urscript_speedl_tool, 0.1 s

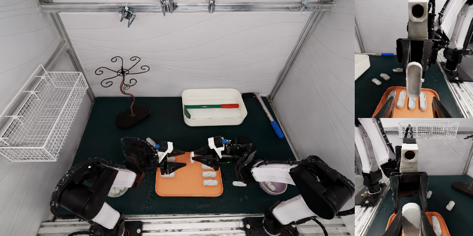R 75 657 366, -100 0 1, 1 1 100, 23. L 25 679 363, 100 0 8, 8 -1 -100, 51. Camera 865, 1 76 65, 100 -1 0

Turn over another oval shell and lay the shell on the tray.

speedl(in_tool([0.009, -0.005, 0.007, 0.01, 0.02, -0.02]), a=5) # right
rq_move(208) # right
speedl(in_tool([0.005, 0.000, 0.019, 0.00, 0.00, 0.00]), a=5) # left
rq_move(115) # left
